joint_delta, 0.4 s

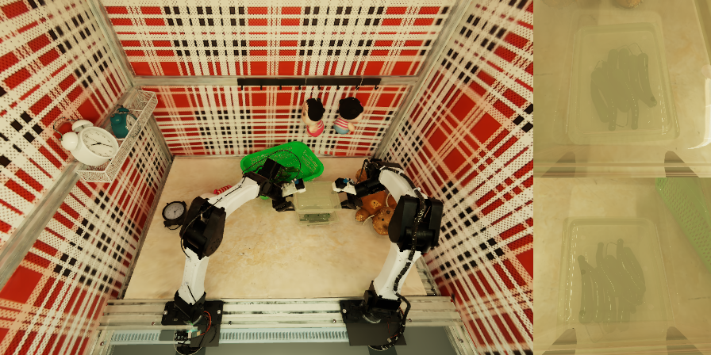R joints -8 114 92 -72 -44 -102, 381 -238 133, 6 71 -71, 100 0 9, 66. L joints -34 119 97 -35 35 44, 373 -56 131, 3 -72 -69, -100 -3 -2, 66. Camera -118 59 880, 64 -1 -77, -1 -100 1

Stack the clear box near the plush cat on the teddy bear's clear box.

R475545519461495480499 L493567569468516514499
